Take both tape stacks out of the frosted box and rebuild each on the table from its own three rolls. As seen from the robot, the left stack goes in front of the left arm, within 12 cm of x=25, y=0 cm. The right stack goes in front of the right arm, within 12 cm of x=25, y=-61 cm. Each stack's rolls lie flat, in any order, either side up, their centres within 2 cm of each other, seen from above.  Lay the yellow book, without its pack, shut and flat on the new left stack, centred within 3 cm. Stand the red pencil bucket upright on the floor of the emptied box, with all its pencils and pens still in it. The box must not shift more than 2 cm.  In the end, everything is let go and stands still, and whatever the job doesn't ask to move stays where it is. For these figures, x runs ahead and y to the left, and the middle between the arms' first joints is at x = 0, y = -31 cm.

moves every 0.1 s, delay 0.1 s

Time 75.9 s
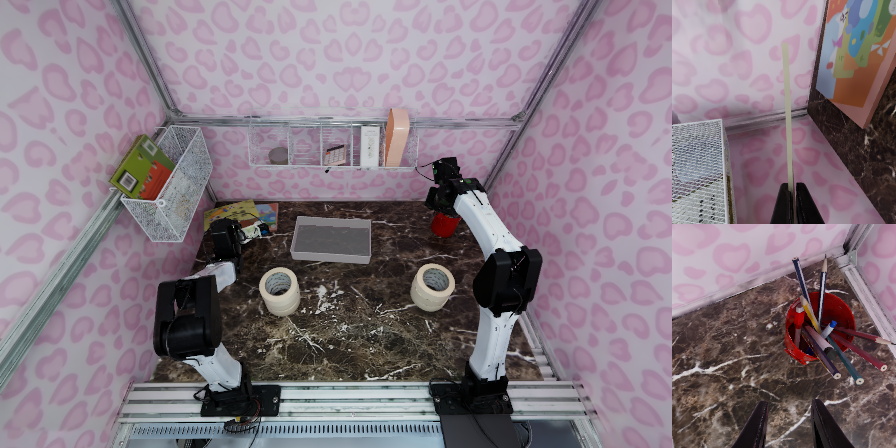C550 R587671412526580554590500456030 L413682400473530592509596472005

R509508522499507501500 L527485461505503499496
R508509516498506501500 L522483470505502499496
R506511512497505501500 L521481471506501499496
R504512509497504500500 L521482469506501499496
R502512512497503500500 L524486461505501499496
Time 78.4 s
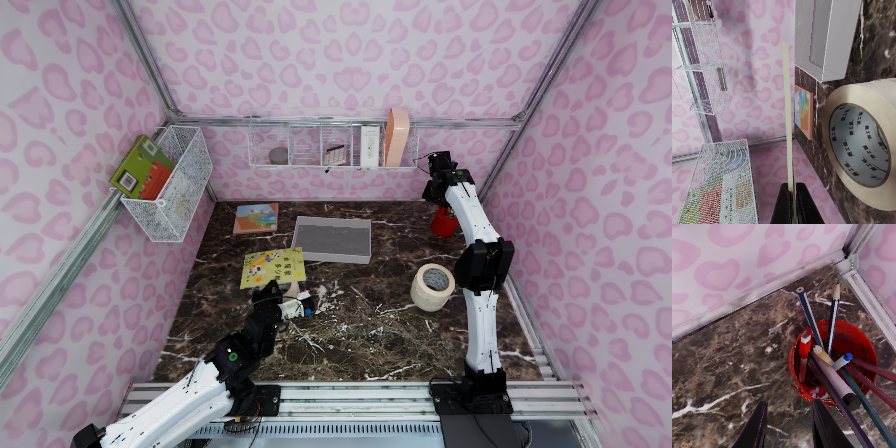C550 R590678425530581550586500449030 L455678342495525597504597475005

L493503492503493497496
L495504492503494497496
L496504492503495497496
L496505493503495497496
L496505493503495498496
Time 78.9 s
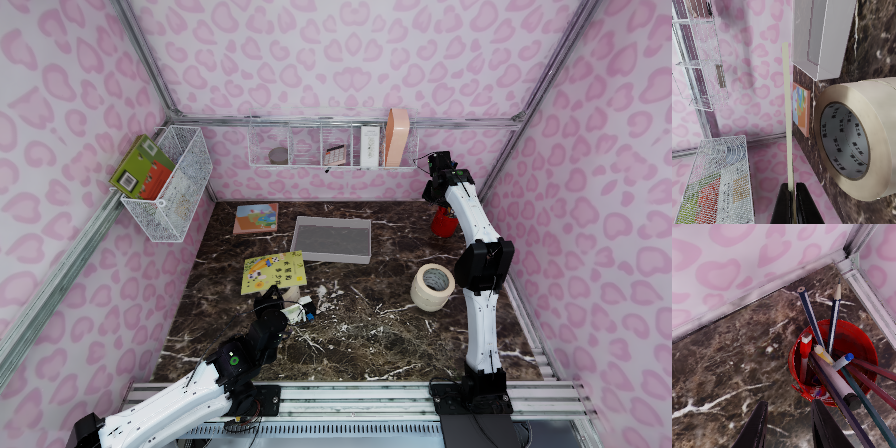C550 R590678425529581550586500450030 L456680339493525597505597476005

L495503494503495498496
L494501496503495498496
L492501498503495498496
L493500498503496498496
L494500498502497498496
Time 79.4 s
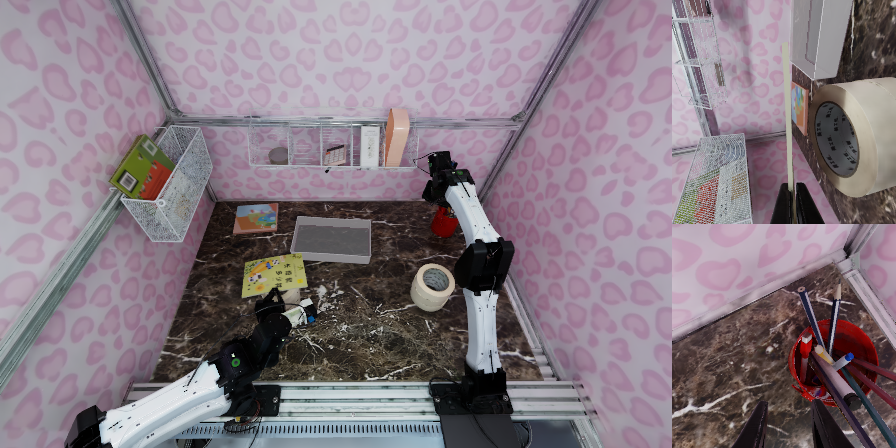C550 R590678425529581550586500450030 L456681338492524597505597476005

L494499499503497498496
L495499499502497498496
L497499499502498498496
L499497500
L500497500
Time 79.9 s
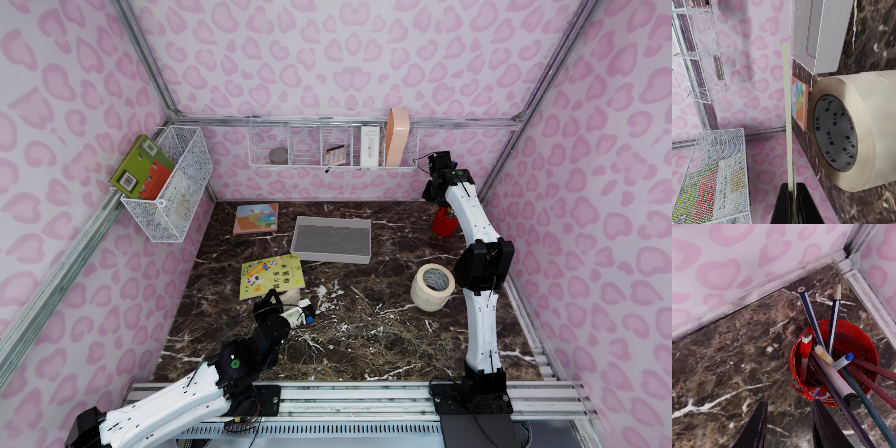C550 R590678425529581550586500450030 L455681338489523597507597478005

hold
hold
hold
hold
hold
